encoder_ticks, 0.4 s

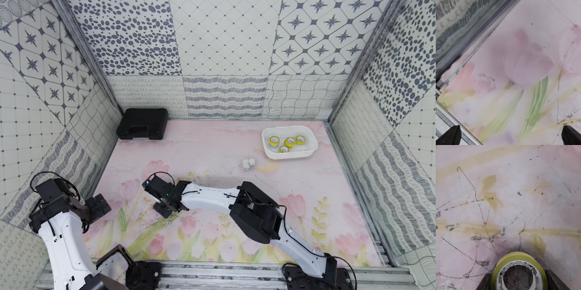R joints 66 140 111 -31 6 6, 241 235 23, 27 44 -85, 86 -51 1, 42. L joints 43 49 41 -58 0 1, 146 443 132, 30 29 -91, 69 -73 0, 93. Camera -91 -11 805, 63 4 -77, 3 -100 -3
2797,3637,3316,1699,2112,2113,42,2538,2601,2519,1390,2048,2054,93

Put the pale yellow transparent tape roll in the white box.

2746,3342,3081,1657,2195,2239,28,2538,2601,2519,1390,2048,2054,93
